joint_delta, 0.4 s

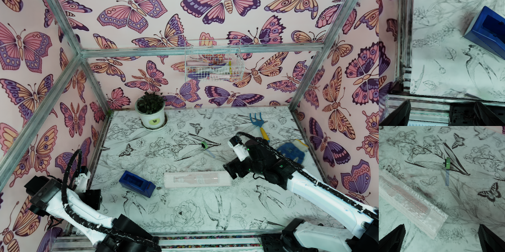R joints 35 67 50 -28 -1 -1, 278 -111 172, 57 41 -72, 58 -82 -1, 89. L joints 62 62 58 -76 15 55, 129 446 166, 33 3 -94, 8 -100 0, 79. Camera -121 65 889, 64 0 -77, -2 -100 -2

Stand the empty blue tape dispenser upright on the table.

done
